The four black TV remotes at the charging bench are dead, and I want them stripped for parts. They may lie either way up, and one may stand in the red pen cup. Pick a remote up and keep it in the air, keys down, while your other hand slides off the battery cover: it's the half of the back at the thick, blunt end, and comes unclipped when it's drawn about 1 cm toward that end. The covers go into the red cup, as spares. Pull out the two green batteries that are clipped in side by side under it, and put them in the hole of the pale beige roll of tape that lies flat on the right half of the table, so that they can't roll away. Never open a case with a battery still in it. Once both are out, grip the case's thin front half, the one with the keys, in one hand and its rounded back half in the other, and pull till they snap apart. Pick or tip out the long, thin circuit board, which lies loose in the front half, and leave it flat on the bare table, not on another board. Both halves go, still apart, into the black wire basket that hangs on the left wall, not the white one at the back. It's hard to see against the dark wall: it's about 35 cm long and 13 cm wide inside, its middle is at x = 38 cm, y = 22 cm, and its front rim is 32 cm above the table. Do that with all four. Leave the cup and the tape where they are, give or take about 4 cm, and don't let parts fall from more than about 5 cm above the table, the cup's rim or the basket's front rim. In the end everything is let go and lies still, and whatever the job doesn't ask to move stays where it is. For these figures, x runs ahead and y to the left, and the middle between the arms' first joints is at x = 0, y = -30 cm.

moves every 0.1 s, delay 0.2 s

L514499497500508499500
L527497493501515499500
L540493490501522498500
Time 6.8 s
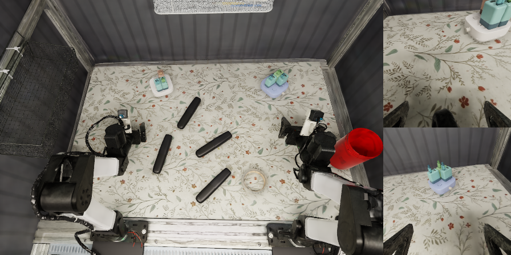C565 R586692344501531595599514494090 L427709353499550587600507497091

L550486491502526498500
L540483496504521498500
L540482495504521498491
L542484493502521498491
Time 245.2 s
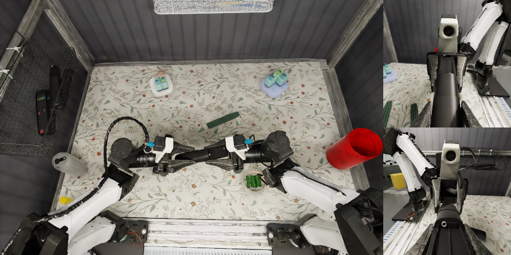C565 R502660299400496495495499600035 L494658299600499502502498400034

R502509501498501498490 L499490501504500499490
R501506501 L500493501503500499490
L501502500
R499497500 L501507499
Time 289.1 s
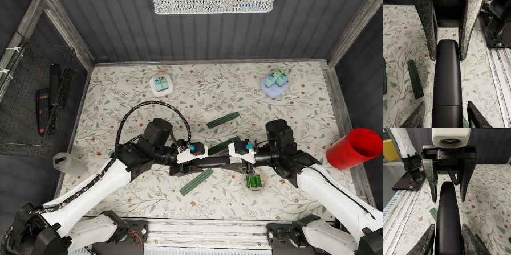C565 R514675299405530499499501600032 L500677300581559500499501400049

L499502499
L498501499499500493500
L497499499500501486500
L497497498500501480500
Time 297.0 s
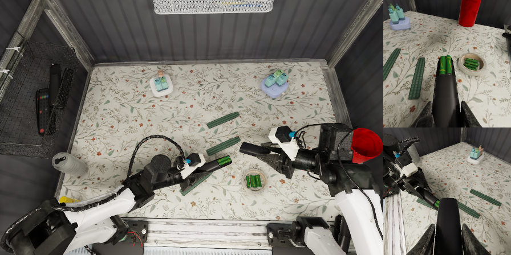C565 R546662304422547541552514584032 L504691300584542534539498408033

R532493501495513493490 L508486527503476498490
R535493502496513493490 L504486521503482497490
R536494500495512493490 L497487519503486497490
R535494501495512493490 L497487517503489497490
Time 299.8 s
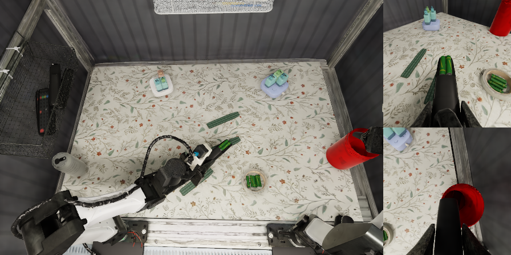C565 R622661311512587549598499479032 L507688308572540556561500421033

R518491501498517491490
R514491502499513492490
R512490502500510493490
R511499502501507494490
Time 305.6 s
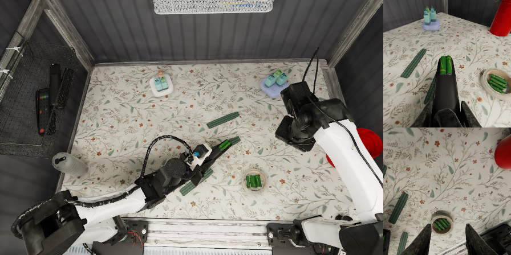C565 R568674316513598517582499443041 L507688308572540556561500421033

R463509496493510503500
R464509495493510503500
R462510495492510503495
R462510494492510503495
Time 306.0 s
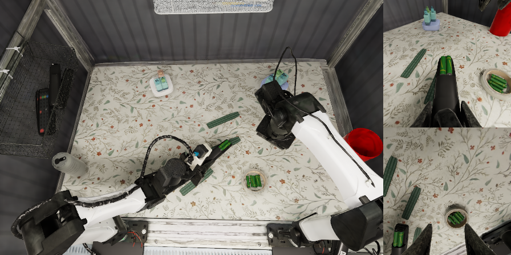C565 R554676318510599514579501439039 L507688308572540556561500421033

R463510494492509503500
R463511493491509504500
R463511493491510504500
R464511493490510503500
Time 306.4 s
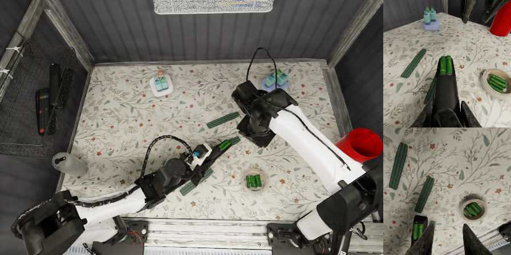C565 R540678320505599510576503435035 L507688308572540556561500421033

R465512492490510504500
R468512491489510504500
R477510490490509503500
R482509491490508503500
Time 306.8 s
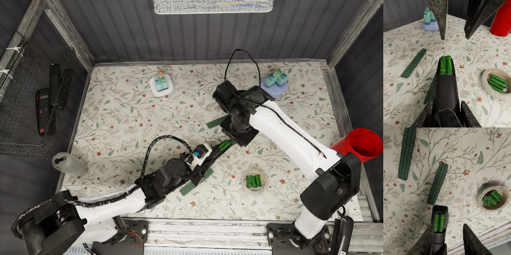C565 R526681321499600505571505430035 L507688308572540556561500421033

R486509489490508502500
R492508490491507502500
R496507490492506501500
R500510491494504500500
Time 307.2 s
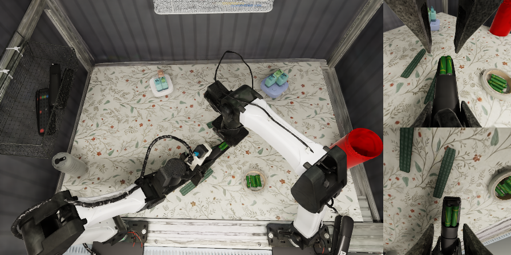C565 R519683321493600500566505425035 L507688308572540556561500421033

R501513492495503499500
R502517491495502498500
R504516490495502497500
R504515490495501497500
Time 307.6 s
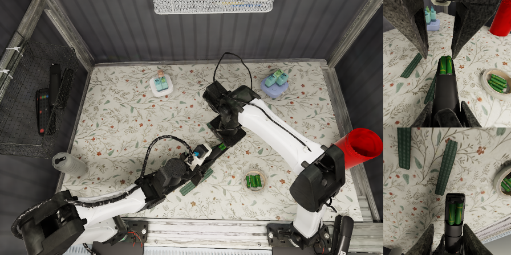C565 R517684321490600499564505423035 L507688308572540556561500421033

R504515491495501497500
R505514491495501497500
R505513491495501496500
R505512490495501496500
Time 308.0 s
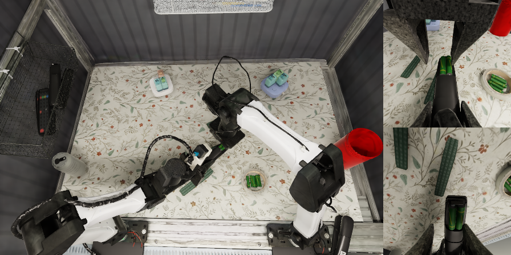C565 R516687321490599499564505423035 L507688308572540556561500421033

R506512490495501496500
R506514490495501496500
R507513490495501496500
R507511491495501496500
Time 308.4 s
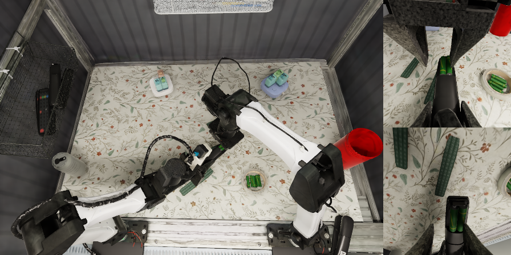C565 R516688320490599499564506423035 L507688308572540556561500421033

R507509491495501496500
R507509491495501496500
R507509491495501496500
R507509491495501496500
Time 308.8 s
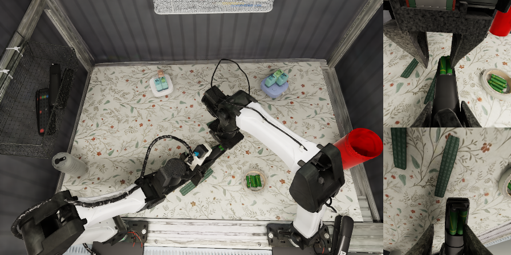C565 R516689320490599499564506423035 L507688308572540556561500421033

R507508491495501496500
R506507492496501497500
R504505494496501497500
R503502496
hold
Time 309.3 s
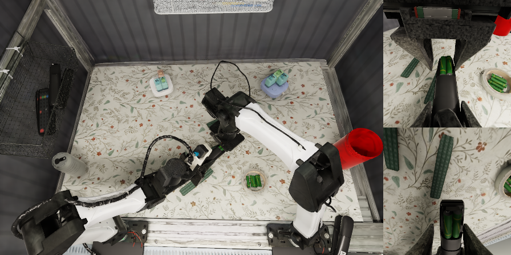C565 R517690319492600496563502422035 L507688308572541556561500421033

R499497500
R499496501
R498496502
R498496502
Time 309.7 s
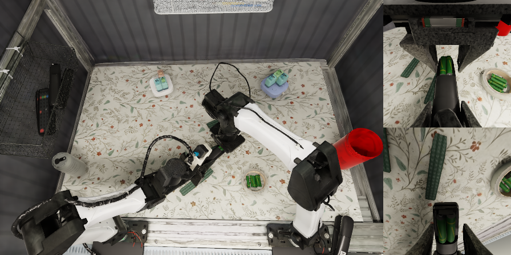C565 R518692318494600493562498422035 L507688308572541556561500421033

R498496502
R498497502
hold
hold
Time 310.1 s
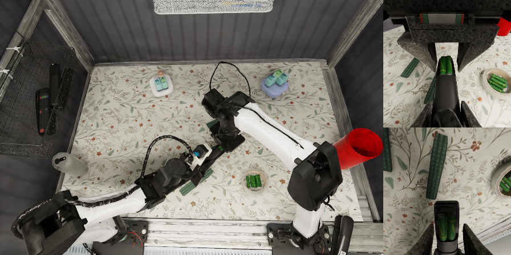C565 R518691318493600494562499422035 L507688308572541556561500421033

hold
hold
R500500500501500501465
R500500500501500501465
R500500500501500501481
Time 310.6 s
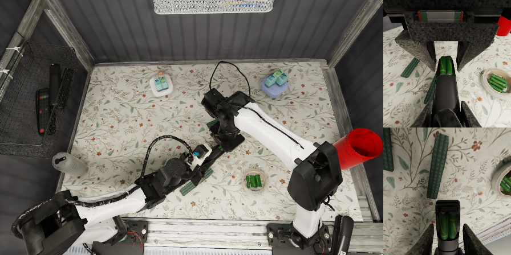C565 R517691318493600494563499422020 L507688308572541556561500421033

R500500500501500500481
R500500500501500500481
hold
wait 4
L500498500
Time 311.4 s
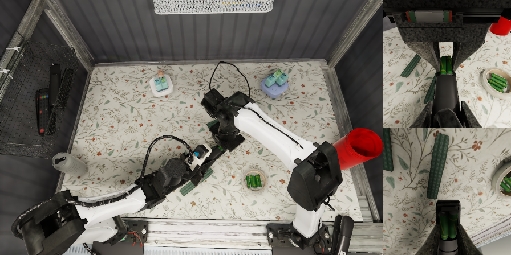C565 R517691318493600494563499422020 L507689308572541556561500421033

L500498500
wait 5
R501497500498500502490
R501496500497500503490
R500494500496499504490
R499492499495499506490
R499490499495499505490
R500488500496499505490
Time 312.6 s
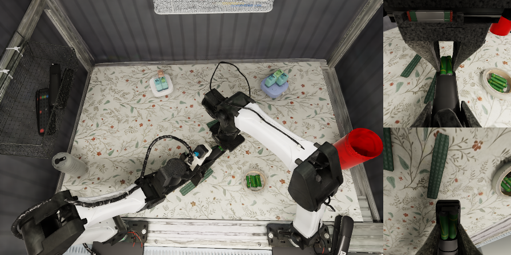C565 R517691318492600494563500422020 L507689308572541556561500421033

R500487500496499504490
R500488500497499504490
R500489500497499503490 L500503500
R499492499497499503490 L499505499
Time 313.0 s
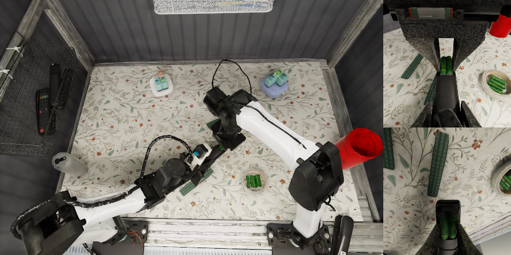C565 R518689318491599492563500422020 L507687308573539557561500421033

R499492499497499503490 L499505499
R499493499497499503490 L499506499
R498493499497499503490 L499506499
R498494499498499503490 L498507499
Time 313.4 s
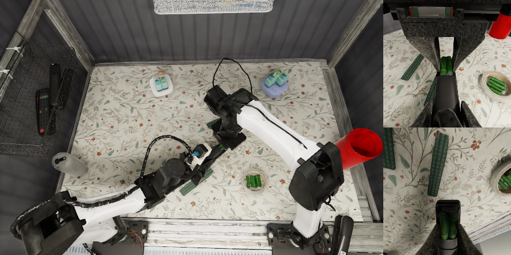C565 R518688318491599492563500422020 L507686308573538557561500421033

R497497499498499503490 L498508499498500503490
R496499498 L497510498498500503490
R496500498 L497510498498500503490
R497500499 L497510498498500503490
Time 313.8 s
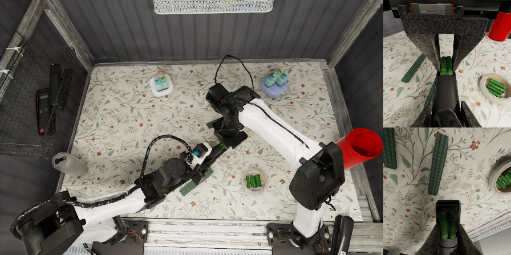C565 R518687318489599491563500422020 L508685309573537557561500421033

R498500499 L497510498498500503490
R498500499 L497510498498500503490
R498500499 L497509498498500503490
R498500499 L497509498498500503490
